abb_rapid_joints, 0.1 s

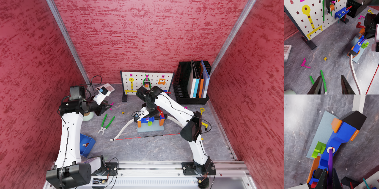R joints 46 125 128 -90 0 -77, 295 4 165, 5 3 -100, 83 55 6, 8. L joints 12 71 80 -66 41 45, 290 254 296, 54 -55 -64, -72 -70 0, 34. Camera -111 64 879, 63 -2 -77, -1 -100 2
T_ROB_R: MoveAbsJ [46.4,125.0,128.5,-89.9,0.2,-76.9], vmax, fine, tool0;
T_ROB_R: g_MoveTo 8.4;
T_ROB_L: MoveAbsJ [11.9,70.6,79.7,-66.1,40.5,44.9], vmax, fine, tool0;
T_ROB_L: g_MoveTo 34.4;

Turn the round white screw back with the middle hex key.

T_ROB_R: MoveAbsJ [46.3,125.0,128.0,-89.6,0.1,-68.5], vmax, fine, tool0;
T_ROB_R: g_MoveTo 0.0;
T_ROB_L: g_MoveTo 33.9;
